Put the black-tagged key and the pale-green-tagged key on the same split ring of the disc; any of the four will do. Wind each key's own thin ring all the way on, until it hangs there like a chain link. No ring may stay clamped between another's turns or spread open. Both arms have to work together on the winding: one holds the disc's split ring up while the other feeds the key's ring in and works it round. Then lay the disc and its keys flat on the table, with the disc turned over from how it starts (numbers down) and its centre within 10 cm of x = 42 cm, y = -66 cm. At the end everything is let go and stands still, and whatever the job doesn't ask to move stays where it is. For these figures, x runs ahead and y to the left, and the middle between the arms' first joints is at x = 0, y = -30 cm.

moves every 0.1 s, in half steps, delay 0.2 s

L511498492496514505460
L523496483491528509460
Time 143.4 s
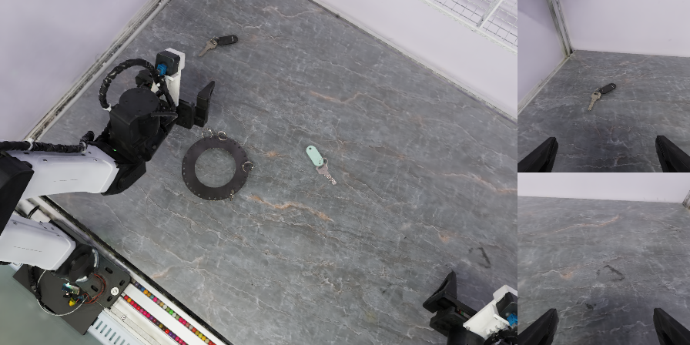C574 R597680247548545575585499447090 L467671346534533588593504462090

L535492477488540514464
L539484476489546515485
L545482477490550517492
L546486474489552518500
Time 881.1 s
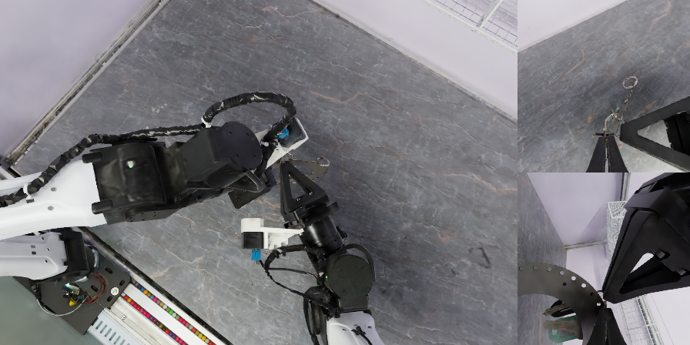C574 R512649294457486589517402493001 L508646296560569539546511412001

R496528495492500499499 L503510500
R496526495492500499499 L503510500
R496528495492500499499 L503510500
R496526495492500499499 L503510500
R496528495492500499499 L503510500
R496526495492500499499 L503510500
R496526495492500499499 L503510500
R496526495492500499499 L503510500
R496528495492500499499 L503508500
R496528495492500499499 L503504500
R496526495492500499499 L504502502
R496526495492500499499 L504500502
R496528495492500499499 L506496501
R496526495492500499499 L506494501
R496526495492500499499 L506490501
R496526495492500499499 L506488501
R496528495492500499499 L507488502
R496528495492500499499 L507490502
R496532495490500497499 L507494502
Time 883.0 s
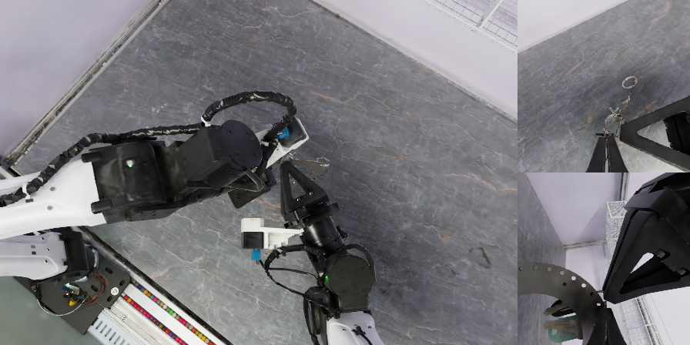C574 R512648294457486589517402492002 L508646296560569539545511411001

R498532497489500498499 L507494502
R498532497489500498499 L507494502
R498532497489500498499 L507494502
R498532497489500498499 L507494502
R496534495489500498499 L507494502
R498532497489500498499 L505494504
R498532497489500498499 L507494502
R496532495489500498499 L507494502
R498532497489500498499 L507494502
R498532497489500498499 L507494502
R498532497489500498499 L507492502
R498532497489500498499 L505488504
R496532495489500498499 L508484504
R498534497489500498499 L508482504
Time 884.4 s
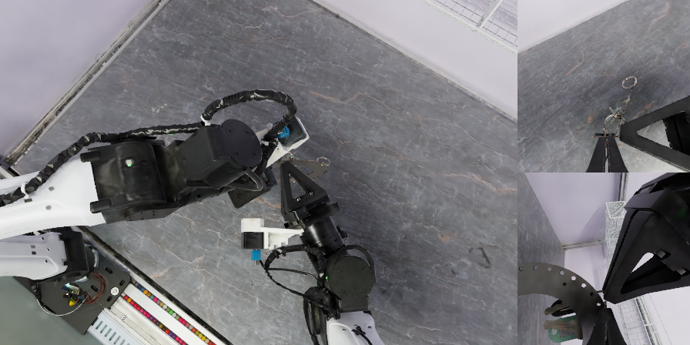C574 R512648294457485589517402492002 L508645296561569539545511411001

R498536497489500498499 L506482505
R496540498486500498499 L508482507
R496544498483500497499 L509482509
R497546500483500497499 L509482509
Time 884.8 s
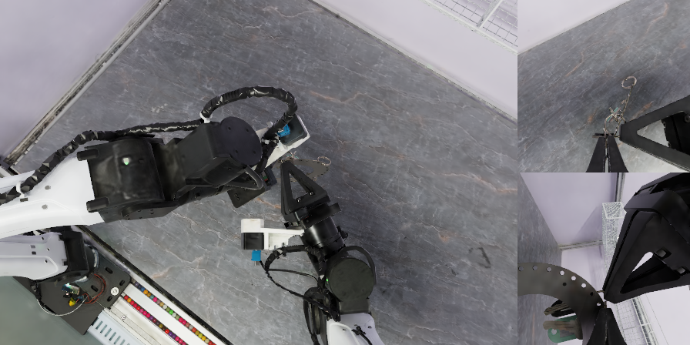C574 R512646293457483589517402489002 L508644296561570538544510411001

R497548500483500497499 L509484509
R497548500482500499499 L509486509
R497550500480500497499 L509486509
R497550500480500497499 L509488509
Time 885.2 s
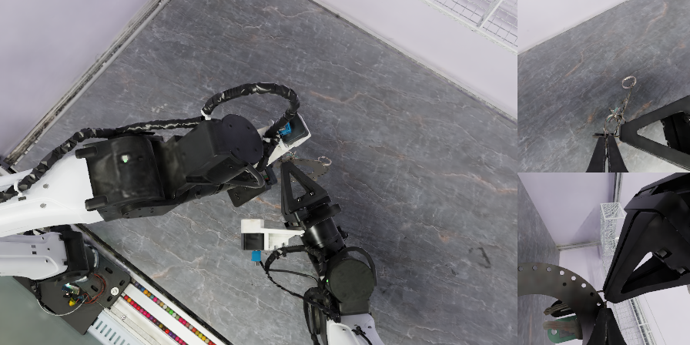C574 R512646293457482588517402488002 L508643296560570538544510411001

R497550500480500497499 L509488509
R497550500480500497499 L509488509
R497550500480500497499 L509488509
R497550500480500497499 L509488509
R497550500480500497499 L509488509
R497550500480500497499 L509488509
R497550500480500497499 L509488509
R497550500480500497499 L509488509
R497550500480500497499 L509488509
R497550500480500497499 L511484509
R497552500480500497499 L514482509
R497552500480500497499 L519478509
R497550500480500497499 L523476511502502493499
R497550500480500497499 L524474509502502493499
R494552499480498497499 L524472509503502490499
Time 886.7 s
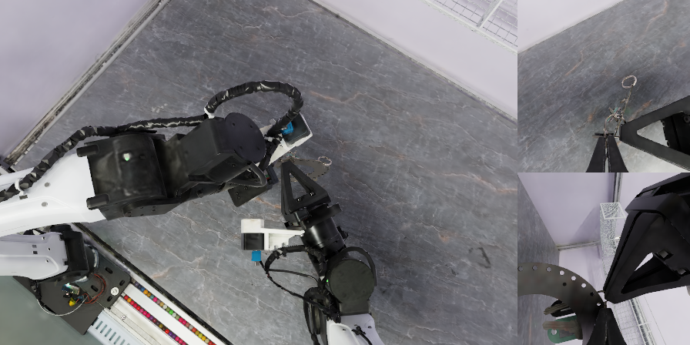C574 R512646293457481589517402488002 L508643296559571537544510411001

R494552499480498497499 L518472507503502490499
R493552498480498497499 L512470503505502489499
R493554498480498497499 L508470501505502489499
R492554499480498497499 L506470501505502489499
